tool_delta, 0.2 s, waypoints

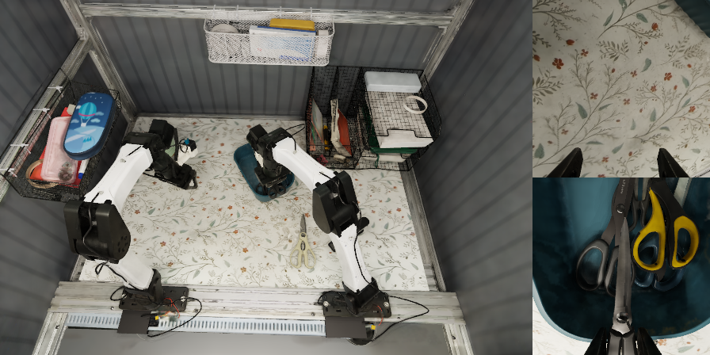R 20 869 523, 1 100 7, 89 -4 45, 23. L -258 812 490, 25 96 12, 88 -18 -44, 60. Camera 963, 0 85 53, 100 0 0

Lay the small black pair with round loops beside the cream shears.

R460475468500513520494 L500500500500500500501
